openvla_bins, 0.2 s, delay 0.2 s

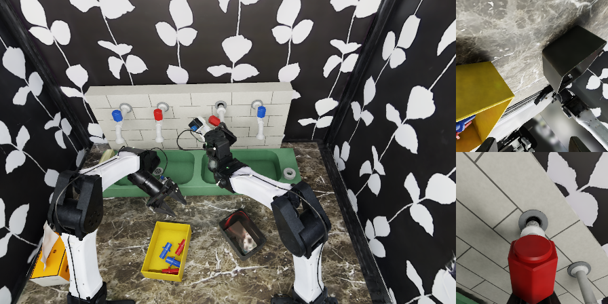R -25 -86 876, 3 -68 73, 66 -54 -52, 21. L -173 189 861, 71 67 23, 71 -68 -18, 56. Camera 889, 0 -67 -74

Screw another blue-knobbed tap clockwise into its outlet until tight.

128 127 130 128 128 128 0 128 128 128 128 128 128 152
